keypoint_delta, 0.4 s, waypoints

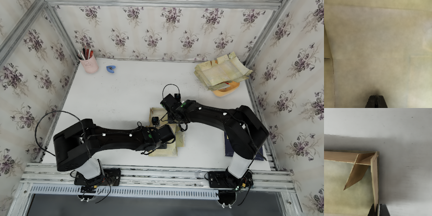R 83 794 413, 1 92 40, 100 -1 1, 2. L -9 816 293, 18 92 36, 98 -18 -3, 0. Camera 832, 1 86 51, 100 -1 0

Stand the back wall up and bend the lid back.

R501484507503506487494506487 L502506502504500495505501496
